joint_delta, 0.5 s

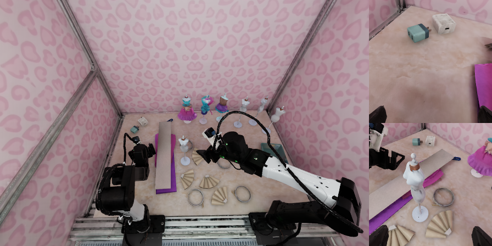R joints 48 75 58 -13 1 -1, 281 2 246, 59 64 -49, 74 -67 1, 85. L joints 2 90 24 38 -13 -11, 385 358 74, 84 26 -47, 34 -94 8, 93. Camera -105 90 878, 64 1 -77, -2 -100 -2

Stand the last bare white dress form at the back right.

R528518519515495509501
